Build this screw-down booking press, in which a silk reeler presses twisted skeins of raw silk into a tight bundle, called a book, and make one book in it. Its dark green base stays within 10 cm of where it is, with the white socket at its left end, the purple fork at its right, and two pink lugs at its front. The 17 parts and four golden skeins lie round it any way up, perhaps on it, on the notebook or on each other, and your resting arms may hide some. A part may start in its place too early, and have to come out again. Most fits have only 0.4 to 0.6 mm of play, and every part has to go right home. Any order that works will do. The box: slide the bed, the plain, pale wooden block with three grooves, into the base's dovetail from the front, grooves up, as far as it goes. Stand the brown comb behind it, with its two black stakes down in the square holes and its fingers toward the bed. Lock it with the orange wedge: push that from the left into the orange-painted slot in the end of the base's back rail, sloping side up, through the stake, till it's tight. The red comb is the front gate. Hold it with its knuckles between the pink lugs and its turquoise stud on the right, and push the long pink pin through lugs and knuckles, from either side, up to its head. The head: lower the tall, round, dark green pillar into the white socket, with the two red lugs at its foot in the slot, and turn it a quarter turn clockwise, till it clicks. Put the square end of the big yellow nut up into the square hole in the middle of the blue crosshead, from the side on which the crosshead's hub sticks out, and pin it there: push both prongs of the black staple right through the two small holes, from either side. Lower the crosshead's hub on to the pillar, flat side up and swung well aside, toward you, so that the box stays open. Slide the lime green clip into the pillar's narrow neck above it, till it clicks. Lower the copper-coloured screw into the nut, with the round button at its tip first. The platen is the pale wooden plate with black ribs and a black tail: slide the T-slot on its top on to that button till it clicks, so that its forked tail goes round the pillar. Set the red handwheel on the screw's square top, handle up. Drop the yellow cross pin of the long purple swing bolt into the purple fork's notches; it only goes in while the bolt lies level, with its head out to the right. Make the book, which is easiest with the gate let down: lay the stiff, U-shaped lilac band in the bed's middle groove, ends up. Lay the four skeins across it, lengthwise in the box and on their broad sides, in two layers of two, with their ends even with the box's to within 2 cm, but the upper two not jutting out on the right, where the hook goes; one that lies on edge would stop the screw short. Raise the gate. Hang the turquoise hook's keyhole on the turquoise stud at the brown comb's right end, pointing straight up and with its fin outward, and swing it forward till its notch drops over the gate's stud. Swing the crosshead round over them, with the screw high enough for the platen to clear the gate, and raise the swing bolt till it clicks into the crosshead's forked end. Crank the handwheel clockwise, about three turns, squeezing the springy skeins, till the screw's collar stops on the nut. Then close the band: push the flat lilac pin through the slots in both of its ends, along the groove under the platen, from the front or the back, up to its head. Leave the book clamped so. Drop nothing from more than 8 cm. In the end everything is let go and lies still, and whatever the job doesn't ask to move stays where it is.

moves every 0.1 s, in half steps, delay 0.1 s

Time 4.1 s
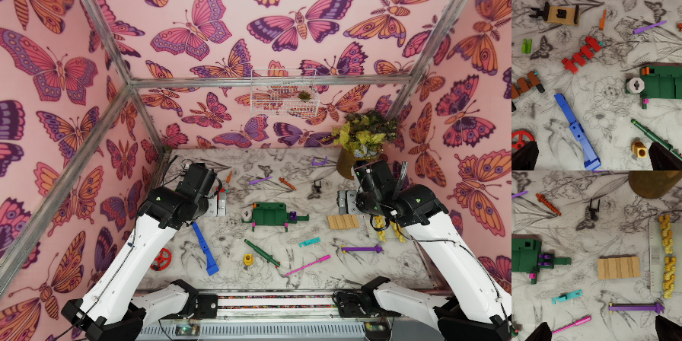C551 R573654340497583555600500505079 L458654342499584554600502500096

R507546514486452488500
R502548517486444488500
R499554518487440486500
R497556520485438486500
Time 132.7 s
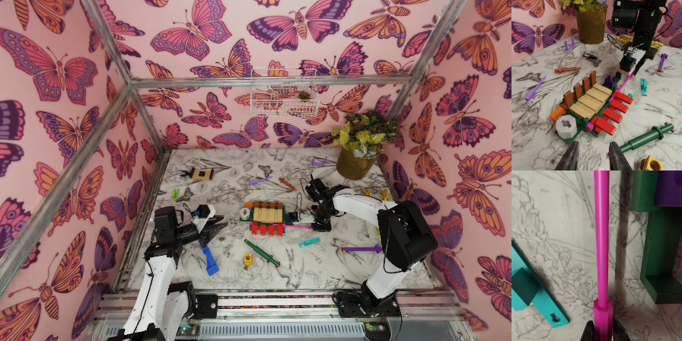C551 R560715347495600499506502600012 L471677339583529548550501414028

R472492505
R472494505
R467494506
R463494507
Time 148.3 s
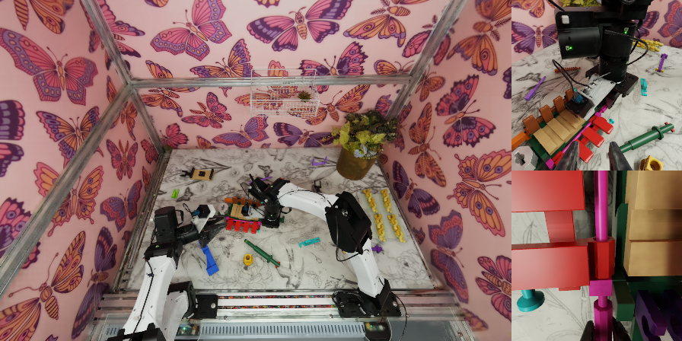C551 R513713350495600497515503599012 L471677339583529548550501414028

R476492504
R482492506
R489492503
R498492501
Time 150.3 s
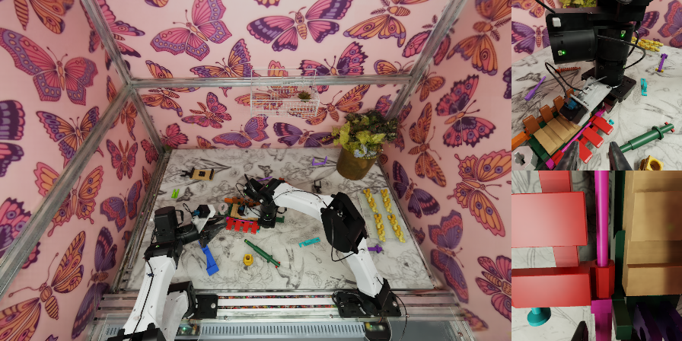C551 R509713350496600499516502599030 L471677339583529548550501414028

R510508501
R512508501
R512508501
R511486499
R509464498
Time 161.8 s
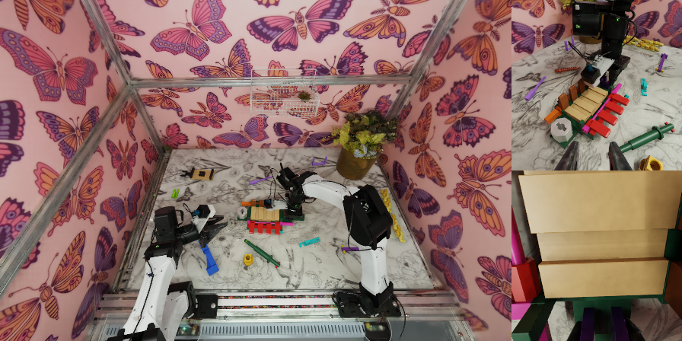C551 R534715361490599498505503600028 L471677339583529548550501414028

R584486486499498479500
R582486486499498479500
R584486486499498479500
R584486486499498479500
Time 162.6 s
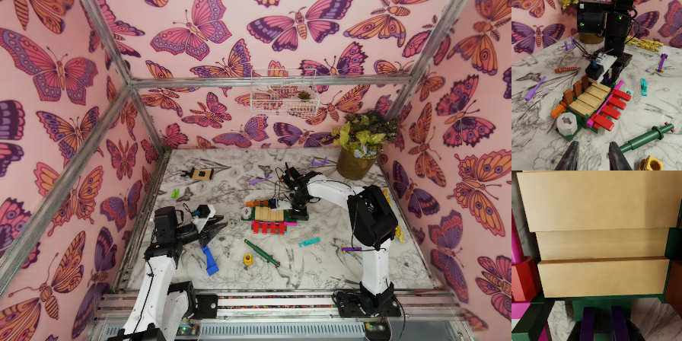C551 R539715361491600498505503600028 L471677339583529548550501414028

R568484486499498481500
R568484486499498481500
R561486487499498481500
R551486488500498484500
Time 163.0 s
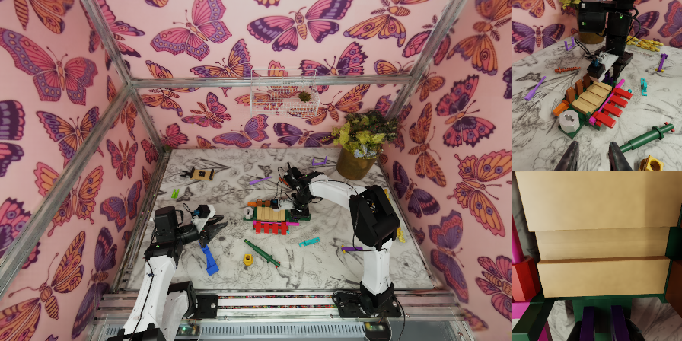C551 R541715361492600498505503600028 L471677339583529548550501414028

R545486487500498484500
R540486488500498485500
R534486490499498487500
R527486490501498490500
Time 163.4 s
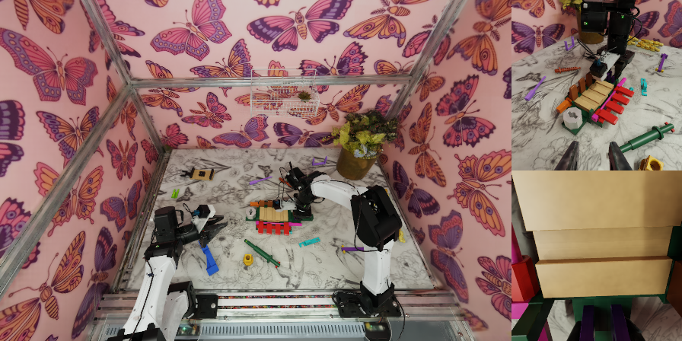C551 R544715361495600498505503600028 L471677339583529548550501414028

R518488492500498492500
R505488495
R496488499
R487490501
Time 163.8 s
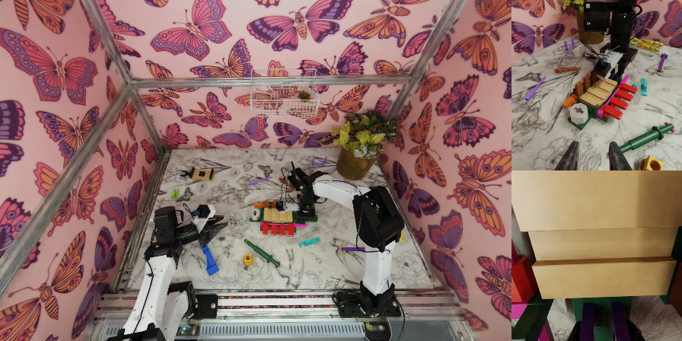C551 R549715360502600497505503600028 L471677339583529548550501414028

R485490502500498506500
R485490502502498507500
R485490502502498507500
R485492502502498507516
R486492505502498507516
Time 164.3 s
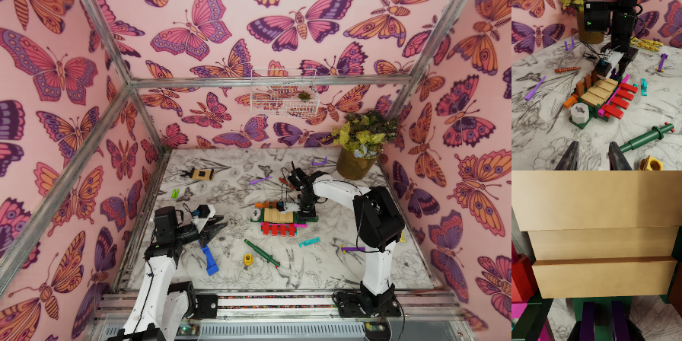C551 R550714359503600497505503600031 L471677339583529548550501414028

R483498510502500509510
R481522512500502508500
R484536506497502505500
R487536503495502505500
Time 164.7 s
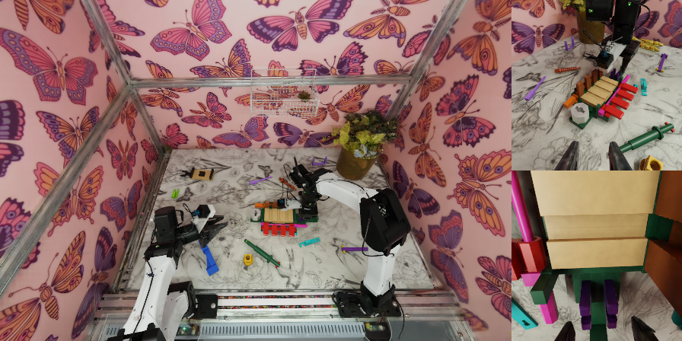C551 R549709360502600500504500600043 L471677339583529548550501414028

R492512500495502503500
R497480497
R499442496
R502416499
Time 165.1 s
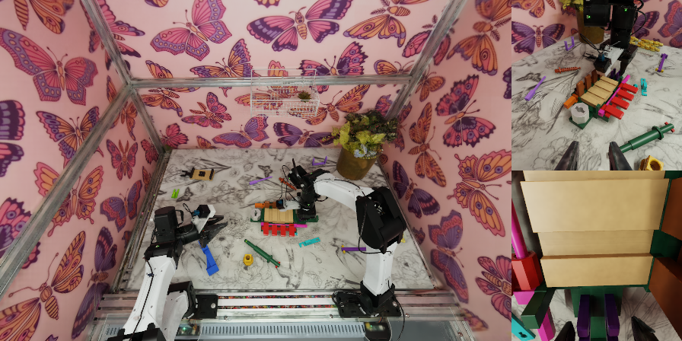C551 R548711360500600498504502600043 L471677339583529548550501414028

R503406495
R507406489
R510430484
R510452484
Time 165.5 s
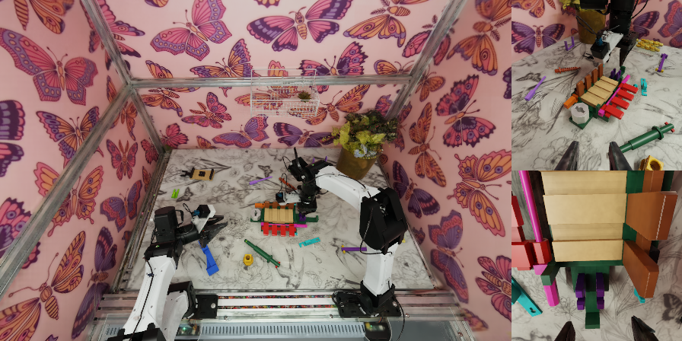C551 R547701362500600499504501600043 L471677339583529548550501414028

R510472484
R505476489
R504476493
R503476495
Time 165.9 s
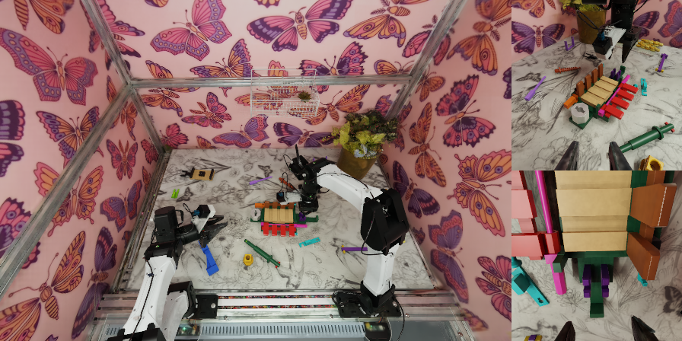C551 R548699360501600497504503600043 L471677339583529548550501414028

R502478499
R500482500
R498490501
hold
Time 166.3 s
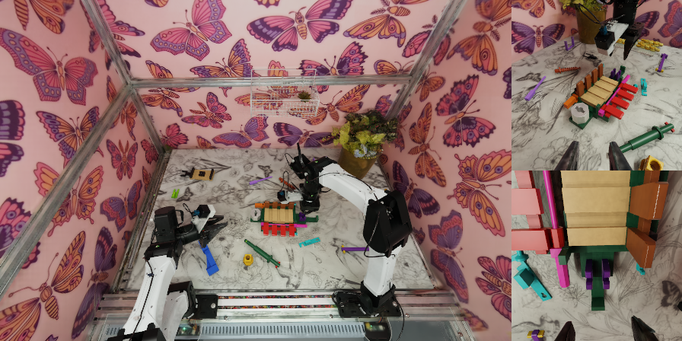C551 R548696360500600498504502600043 L471677339583529548550501414028

hold
hold
R505500512503508503480
R512498519506514508480
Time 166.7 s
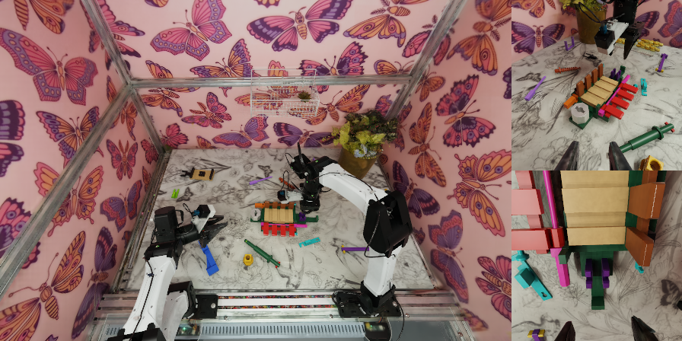C551 R548695360500600498505502600039 L471677339583529548550501414028

R518494536511524513489
R527490548516534517500
R529490555518540519500
R529492557519542521500
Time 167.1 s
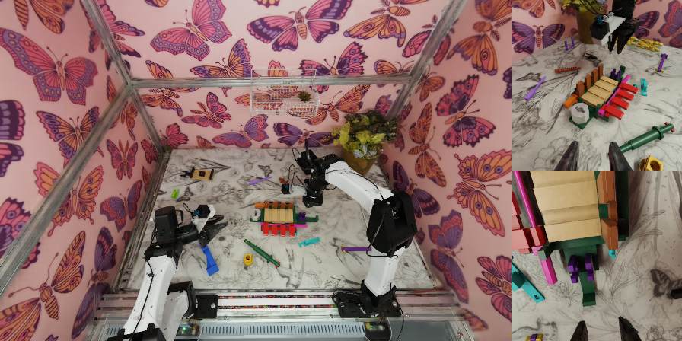C551 R552693364495600503517498599024 L471677339583529548550501414028

R526496558519542523500
R526498558521542524500
R525498564521544524500
R524496568523544524500
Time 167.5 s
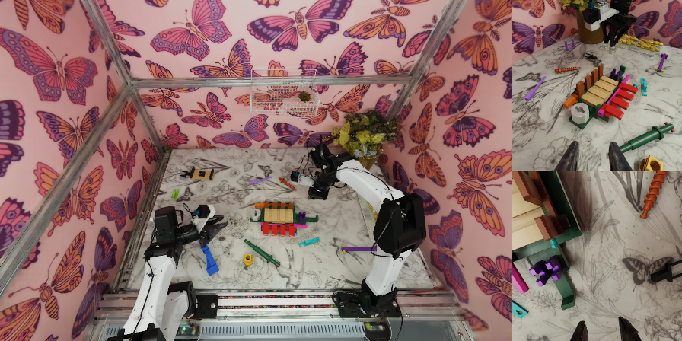C551 R558692372487598514539492592024 L471677339583529548550501414028

R522496574525544525500
R524498574525544525500
R523500580525546525500
R522500584527546525500
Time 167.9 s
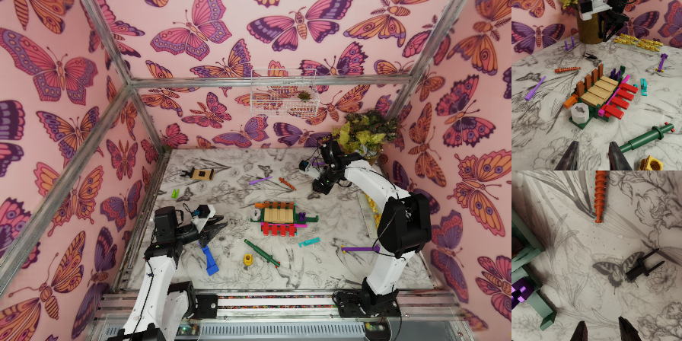C551 R562692381481594527560489580024 L471677339583529548550501414028

R522506592527546525500
R521516594525546525500
R522524601524546527500
R523536605522546526500
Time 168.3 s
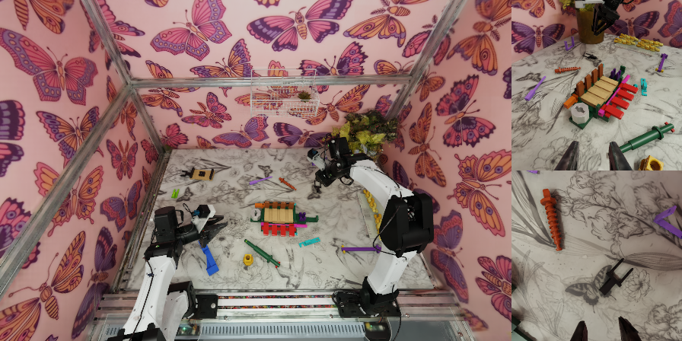C551 R566689392479588543577488562024 L471677339583529548550501414028

R524542607522546526500
R524538607523548524500
R525530612525548525500
R528522615527548523500
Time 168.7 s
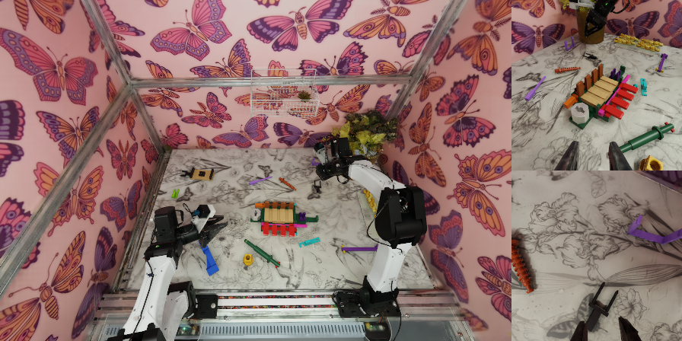C551 R569695404480582553590494543024 L471677339583529548550501414028

R526508593525538515500
R523510586524532512500
R517512577520526509500
R515520578519524507500
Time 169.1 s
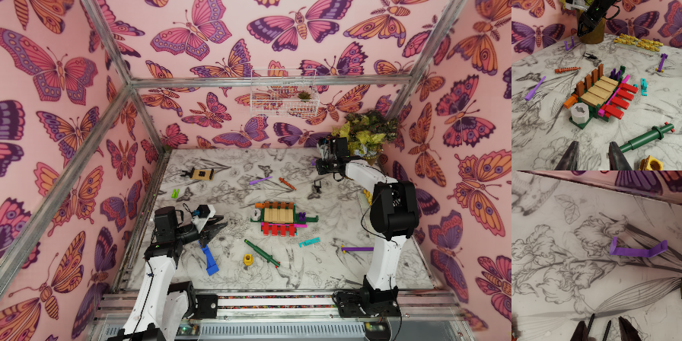C551 R571697414482576562596500527024 L471677339583529548550501414028

R518526569515522504500
R518522552514516503500
R515520545512512501500
R512518542511510499500
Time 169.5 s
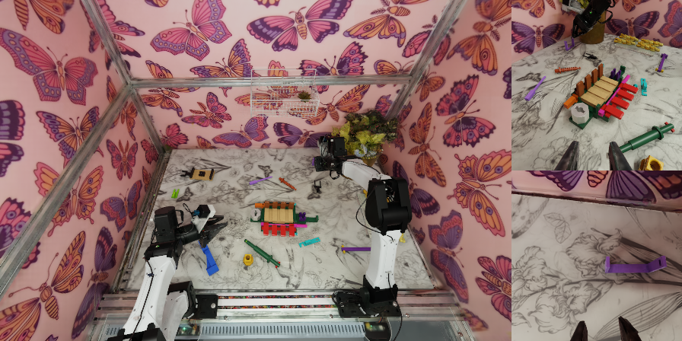C551 R571700420484574566598503520024 L471677339583529548550501414028

R509520544511508499500
R508526541509506498500
R507528537509506498500
R507526537507506496500
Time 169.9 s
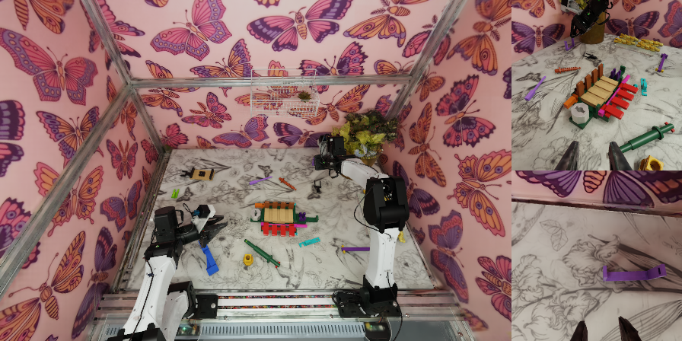C551 R571701423484573567598504519024 L471677339583529548550501414028

R508522535509504496500
R509518531509504496500
R508518525507504496500
R509516523507504496500
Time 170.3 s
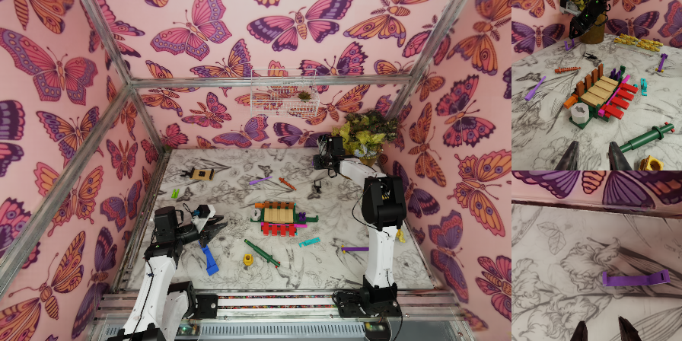C551 R571702425485572567598504518024 L471677339583529548550501414028

R509516523507504498500
R507518522507504498500
R509518523507504496500
R508516518505504497500
R507506514505504497500
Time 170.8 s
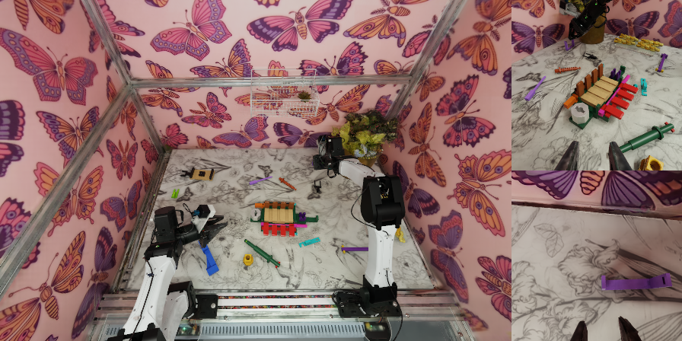C551 R571705426485572568598503518024 L471677339583529548550501414028

R504494509
R502488507
R501492504
hold
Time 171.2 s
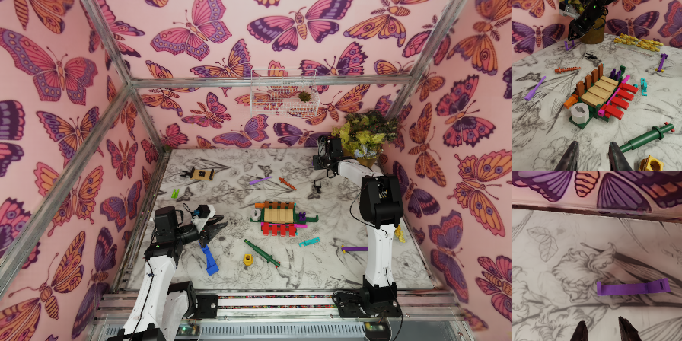C551 R572705428487570570599502516024 L471677339583529548550501414028

hold
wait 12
R497510505
R495520513501498502500
R495528521
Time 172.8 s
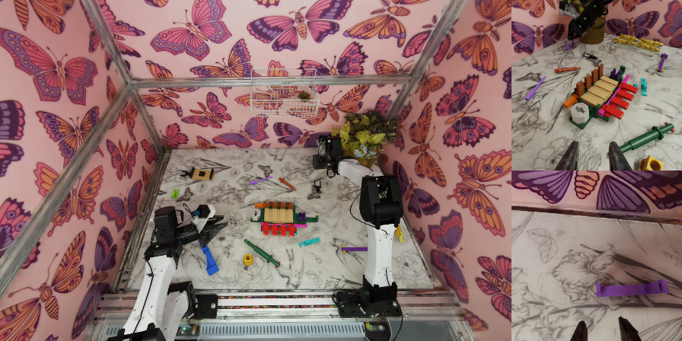C551 R572705428487570570599502516024 L471677339583529548550501414028

R493538527
R495532521
R494526523
R494518523
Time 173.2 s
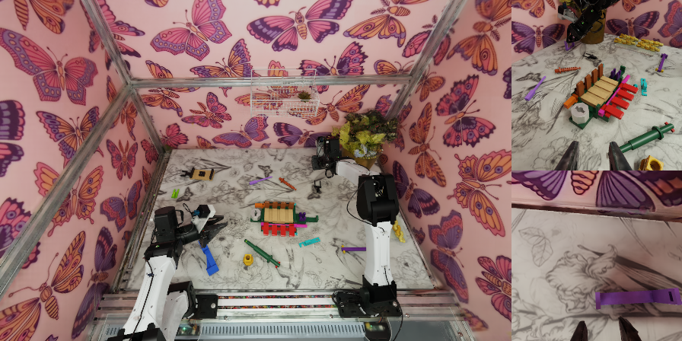C551 R572710431488571569599502516024 L471677339583529548550501414028

R493514527
R493516519
R494518515
R494518515
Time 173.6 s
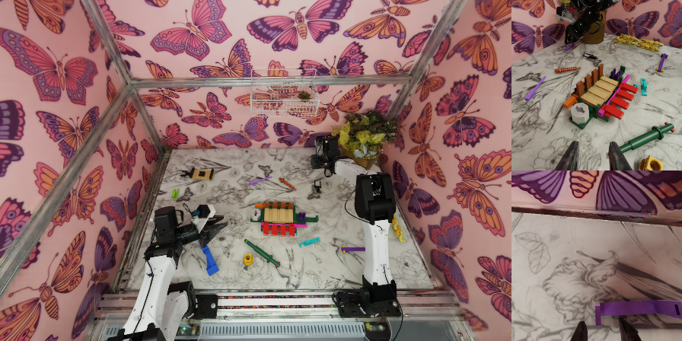C551 R571710433487571570599502516024 L471677339583529548550501414028

R493520519
R493522521
R494520517
R493514511
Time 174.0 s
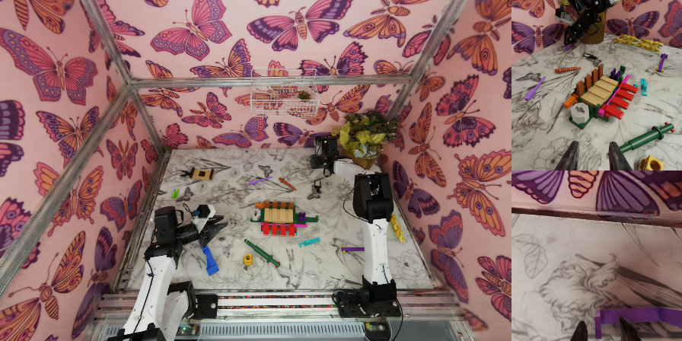C551 R571712435487571570599502516024 L471677339583529548550501414028

R494510507
R494508507
R494508507
R494506507
R495506505
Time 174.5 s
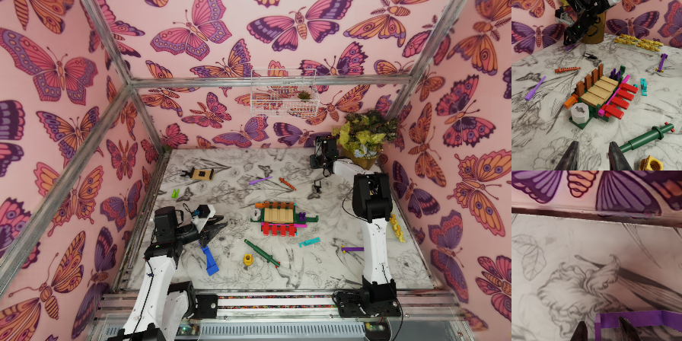C551 R571713436487570570599502516024 L471677339583529548550501414028

R495504503
R495502503
R496502501
hold
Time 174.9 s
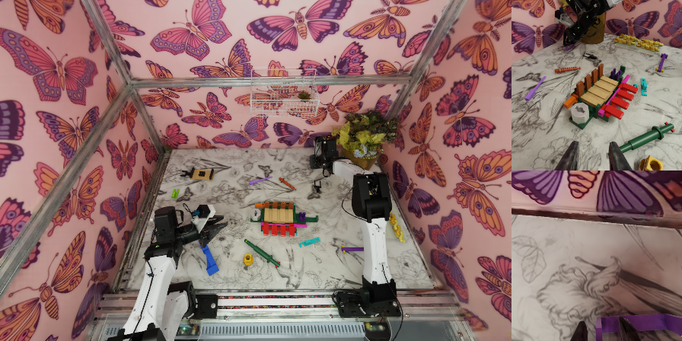C551 R571714436487570570599502516024 L471677339583529548550501414028

hold
hold
R500502498498500500476
R500502498498500500476
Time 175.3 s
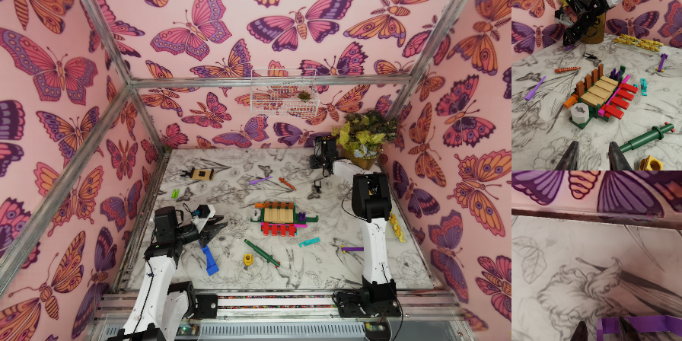C551 R571714436487570570599502517016 L471677339583529548550501414028

R500502498498500500492
hold
hold
hold
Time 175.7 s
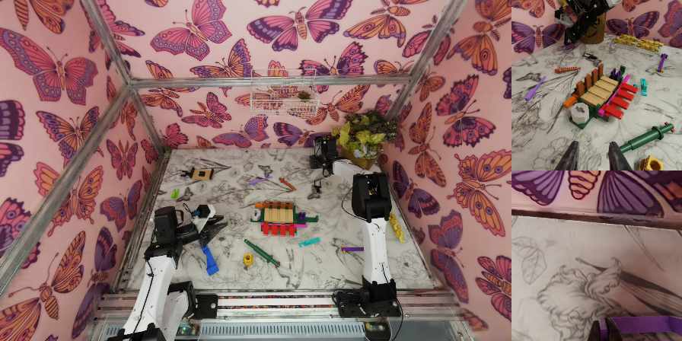C551 R571714437487570571599502517003 L471677339583529548550501414028

R500480498
R500458498
R497432489499496498497
R491412479497492495497
R479434451492480490497
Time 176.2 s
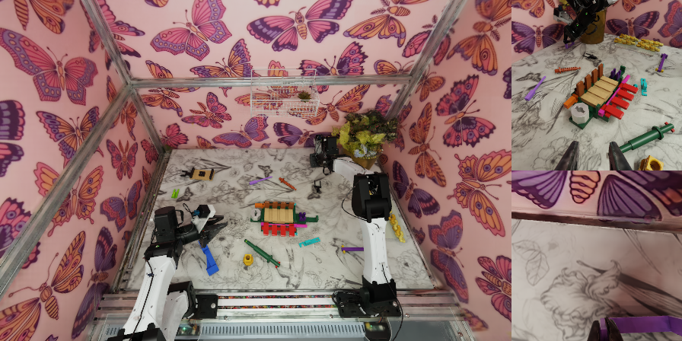C551 R571711436487571569599502517003 L471677339583529548550501414028

R469444434491470485497
R466452438495470486497
R455470426495464488497
R449480419494460490497
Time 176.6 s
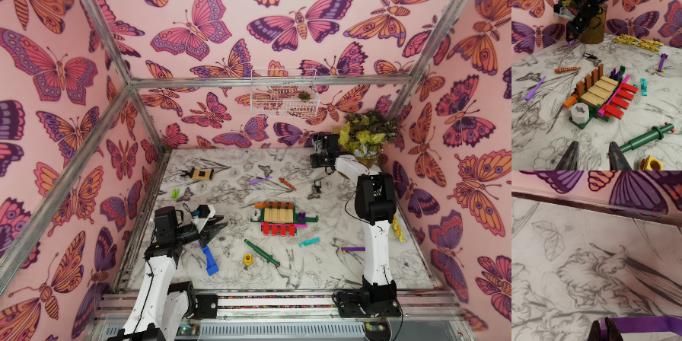C551 R569707430484575564597499526003 L471677339583529548550501414028

R453480418494462492497
R449462419499460496497
R446446420504458501497
R447444418504458501497
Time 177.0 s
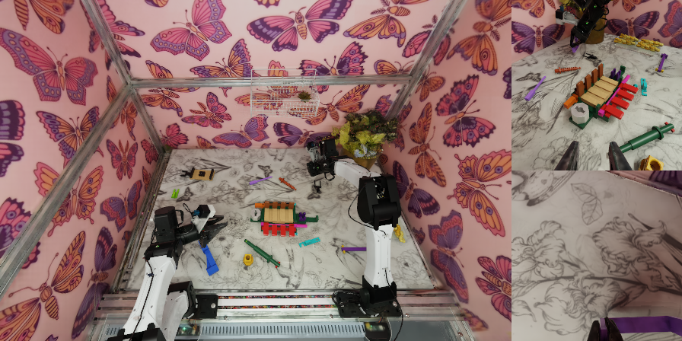C551 R563709418476580555591499542003 L471677339583529548550501414028

R443442417505456503497
R441446415505456505497
R442452413503456505497
R443452409502456507497
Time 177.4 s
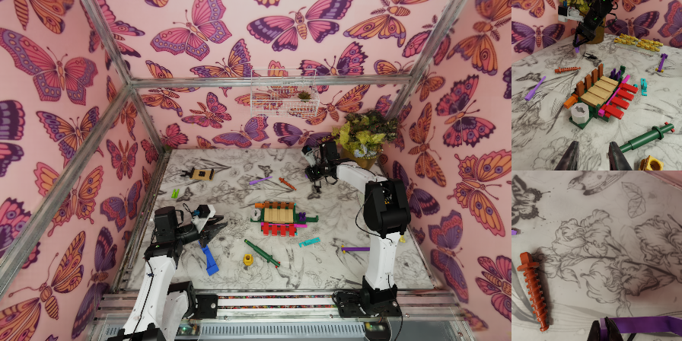C551 R556703408465579550582500558003 L471677339583529548550501414028

R443452407502456507497
R444454405502458507497
R444454405502456507497
R442456403502456507497
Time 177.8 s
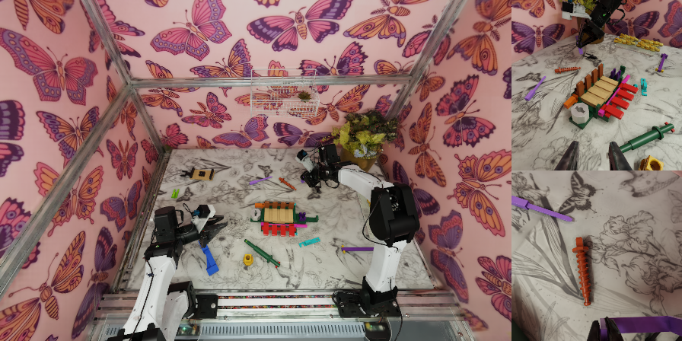C551 R549698397454578543570503571003 L471677339583529548550501414028

R446460404500456506497
R447462400500456508497
R448462398500456508497
R450464396498458508497
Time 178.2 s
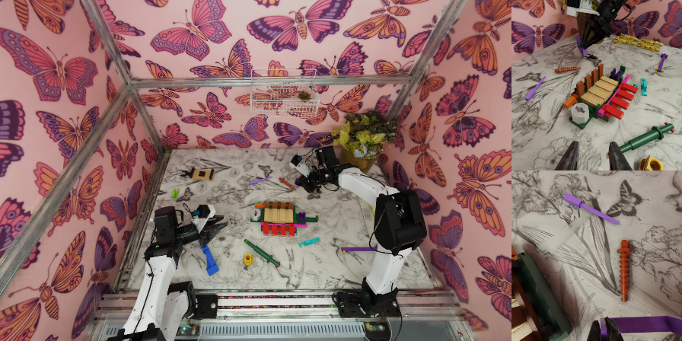C551 R541694386444576533555504583003 L471677339583529548550501414028

R448462396498456508497
R449462394498456508497
R451464394498456508497
R454466391498456508497
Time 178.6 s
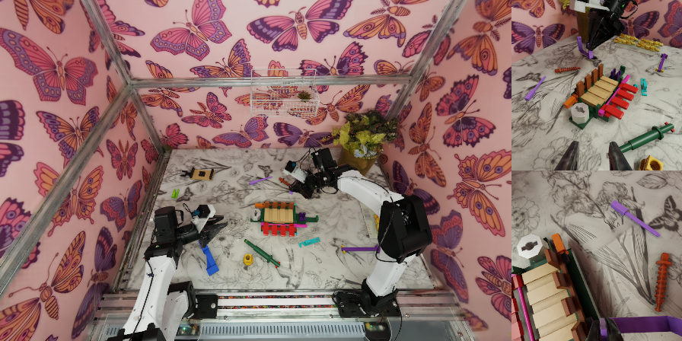C551 R534689375437574522539506592003 L471677339583529548550501414028

R454466389498456508497
R457468392498458508497
R472474416497470505497
R478486424497472505497
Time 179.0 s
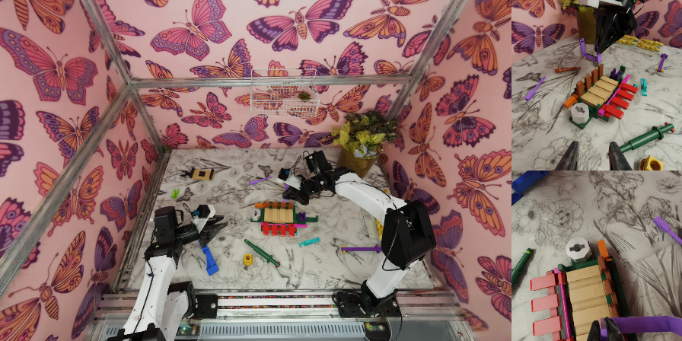C551 R526685364432572510521507598003 L471677339583529548550501414028

R482496431497476505497
R482500431497476505497
R484498434499478506497
R490500450499482506497
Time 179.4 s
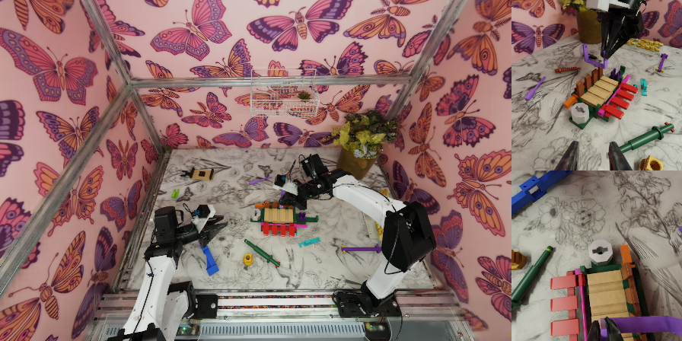C551 R523686358430572502512509599003 L471677339583529548550501414028

R496502460500488506497
R500504469501490504497
R499506473501492504497
R498504477503492505497
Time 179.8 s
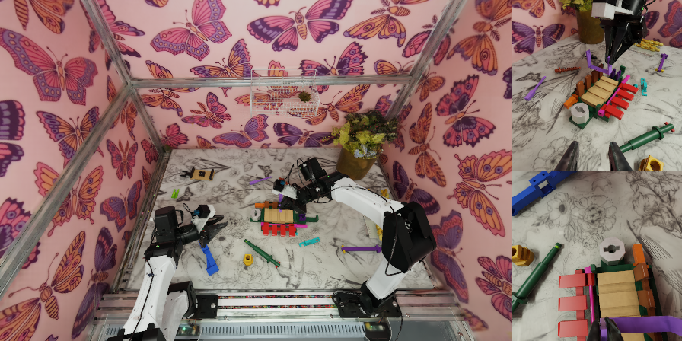C551 R523689356430572499508510599003 L471677339583529548550501414028

R498506477503492505497
R498506477501492504497
R498500477501492504497
R497496479501494504497
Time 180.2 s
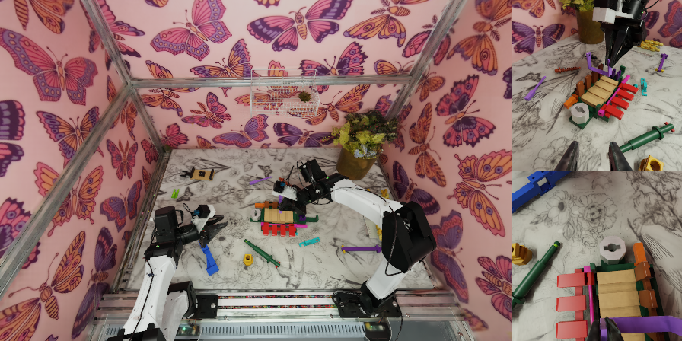C551 R523690355430572499508509599003 L471677339583529548550501414028

R498498477501494504497
R498498475499494504497
R498496475499494504497
R499492479501494504497
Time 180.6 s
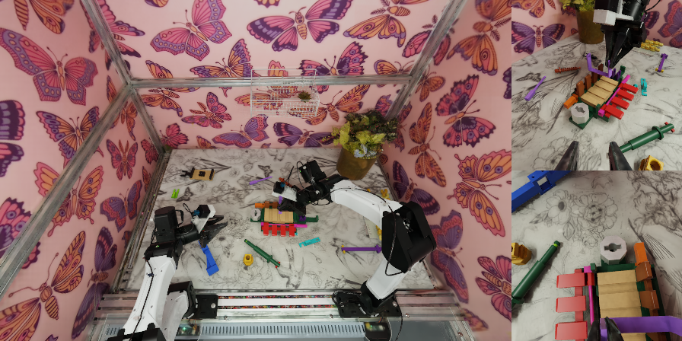C551 R522691355430571499507509599003 L471677339583529548550501414028

R499486487501496504497
R500490494
R499496498
hold
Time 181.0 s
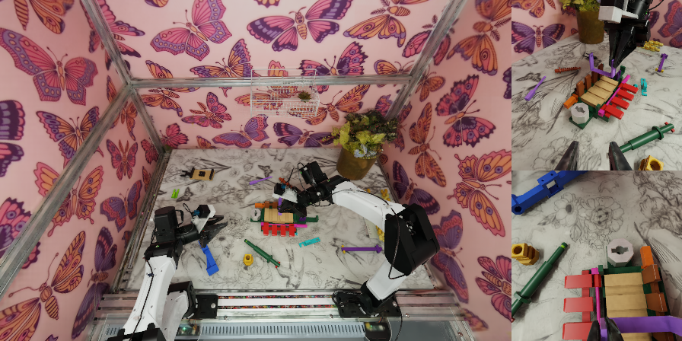C551 R522690353428570498505509599003 L471677339583529548550501414028

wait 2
R500506498500498500497
R500510498500496500497
R500514498
R500516500
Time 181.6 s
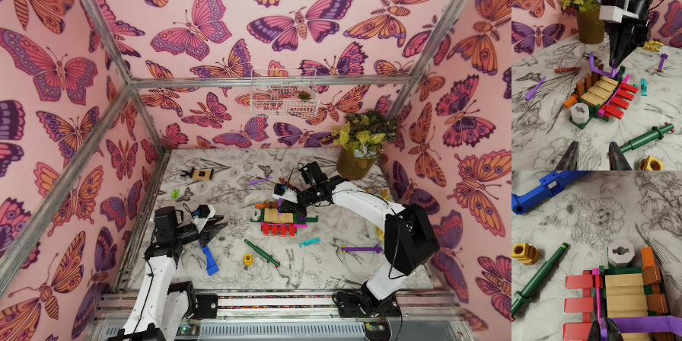C551 R522690353428570497504508600003 L471677339583529548550501414028

R502516500
R501514502
R499512504
R499510504
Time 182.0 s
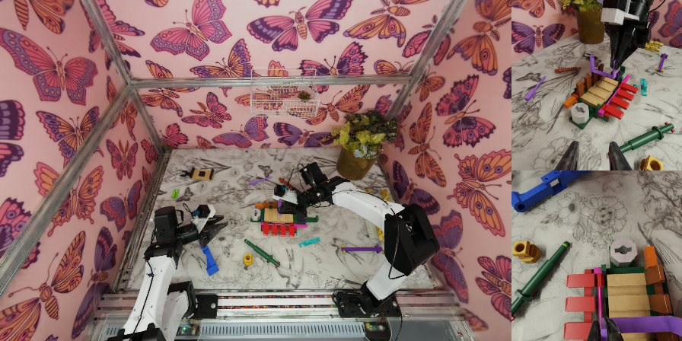C551 R522691352428570496503508600003 L471677339583529548550501414028

R501510504
R501510504
R501510504
R501510504
R501510502
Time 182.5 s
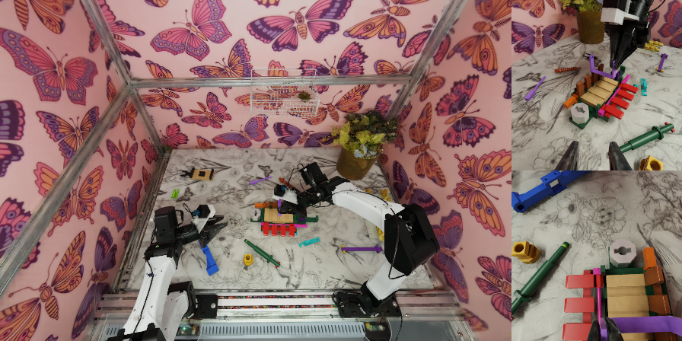C551 R522691352428569497503508600003 L471677339583529548550501414028

R501508502
R502504500
hold
hold
